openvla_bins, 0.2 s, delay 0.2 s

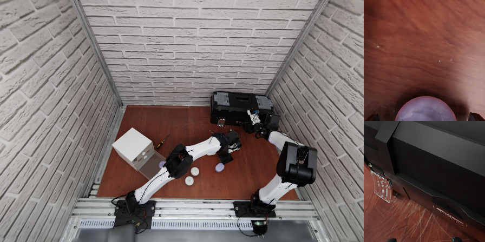R 409 11 948, -39 -28 88, 90 -32 30, 43. L 266 224 926, 30 52 80, 32 74 -60, 73. Camera 877, 2 -63 -78

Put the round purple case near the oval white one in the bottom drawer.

128 128 128 128 128 128 127 128 128 128 128 128 128 209
